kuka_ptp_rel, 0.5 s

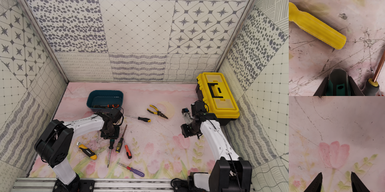R joints 0 75 57 -59 -3 -16, 257 -295 113, 22 6 -97, 26 -97 0, 50. L joints -33 100 60 -44 -3 -31, 265 140 18, 9 -3 -100, -3 -100 2, 33. Camera -119 -42 902, 63 -1 -78, 0 -100 1

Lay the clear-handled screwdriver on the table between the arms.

R: GRIP(49.8)
L: PTP_REL {A1 -0.18, A2 -0.10, A3 -0.06, A4 -0.01, A5 -0.39, A6 -0.19}
L: GRIP(61.7)
